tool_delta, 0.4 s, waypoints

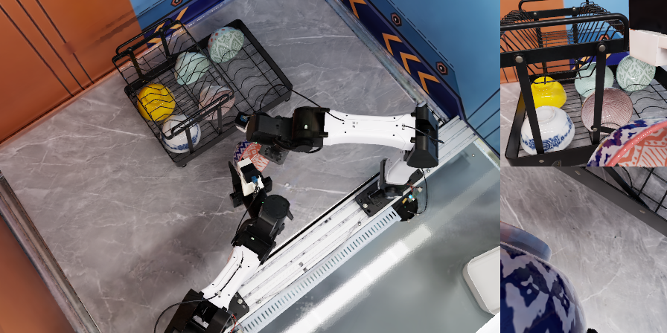R 41 1228 423, -29 93 24, 44 -10 89, 7. L -37 1199 358, -44 13 89, 90 5 44, 26. Camera 1426, 0 96 28, 100 0 0

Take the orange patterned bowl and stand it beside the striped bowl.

R509505497500505499493 L487489478506496504501
